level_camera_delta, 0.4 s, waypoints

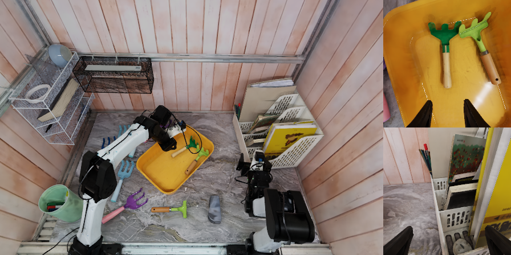R 274 806 449, 15 15 98, 99 -1 -15, 89. L -97 813 521, 33 92 22, 54 0 -84, 39. Camera 933, 0 79 61, 100 0 0

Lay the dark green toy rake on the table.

R500500500 L525575520493494510499
